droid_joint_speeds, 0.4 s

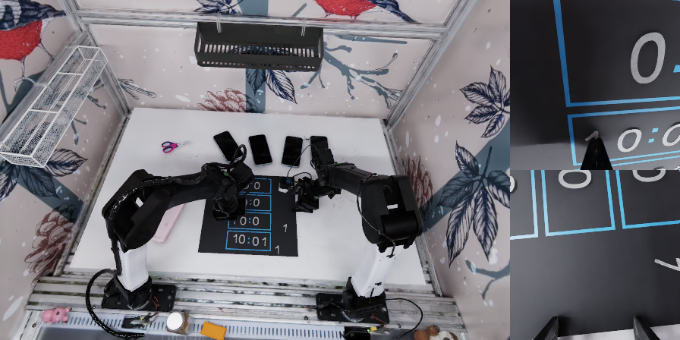R joints 12 109 62 -33 -27 -70, 331 -153 16, 4 49 -87, 100 -9 0, 63. L joints -41 110 70 -45 7 -44, 254 57 16, -2 -12 -99, 4 -99 12, 0. Camera -113 -13 872, 55 1 -83, 5 -100 2

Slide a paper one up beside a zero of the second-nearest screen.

[0.00, 0.00, 0.01, 0.00, 0.00, 0.00, 0.32, -0.02, 0.04, 0.06, -0.03, 0.00, -0.02, 1.00]
